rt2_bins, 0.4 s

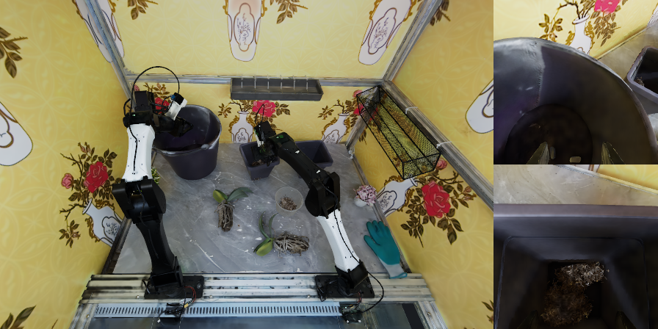R 530 -16 144, 54 16 -82, 30 -95 1, 55. L 524 295 323, 65 -52 -55, -61 -79 2, 40. Camera -141 67 857, 65 -2 -76, -1 -100 2

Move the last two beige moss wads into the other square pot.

0 91 117 146 122 148 128 104 128 128 128 128 128 128 145
